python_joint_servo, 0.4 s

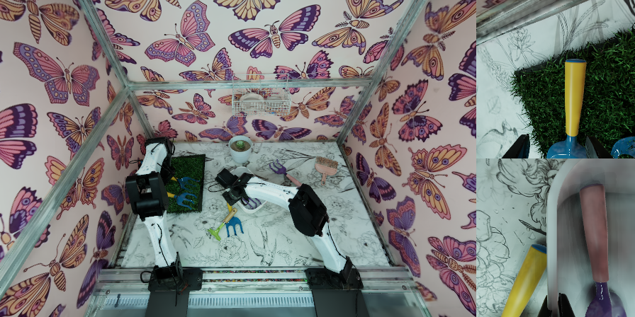R joints 53 129 104 -45 14 11, 340 85 62, 38 14 -92, 61 -78 14, 3. L joints 9 123 109 -85 -18 -63, 366 415 117, -20 28 -94, 92 -28 -28, 43. Camera -121 56 905, 63 1 -77, -1 -100 -1
right.servo_j([0.933, 2.248, 1.814, -0.784, 0.241, 0.191])
right.gripper.move(0.003)
left.servo_j([0.157, 2.147, 1.899, -1.479, -0.313, -1.102])
left.gripper.move(0.043)

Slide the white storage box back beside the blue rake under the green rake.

right.servo_j([0.946, 2.291, 1.875, -0.816, 0.280, 0.233])
right.gripper.move(0.000)
